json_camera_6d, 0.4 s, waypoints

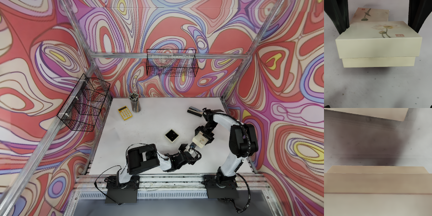R 285 232 884, -28 79 54, 69 56 -46, 86. L 211 295 848, 67 -21 72, 68 58 -46, 91. Camera 907, 0 -63 -78
{"right": {"position": [0.285, 0.232, 0.884], "rotation": [0.665, -0.248, 0.704, 0.692, 0.560, -0.456], "gripper": 0.086}, "left": {"position": [0.211, 0.295, 0.848], "rotation": [0.317, -0.787, -0.529, 0.676, 0.579, -0.456], "gripper": 0.091}}

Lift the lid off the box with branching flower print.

{"right": {"position": [0.285, 0.242, 0.897], "rotation": [0.680, -0.250, 0.689, 0.678, 0.572, -0.461], "gripper": 0.084}, "left": {"position": [0.225, 0.292, 0.863], "rotation": [0.306, -0.775, -0.553, 0.664, 0.589, -0.460], "gripper": 0.091}}
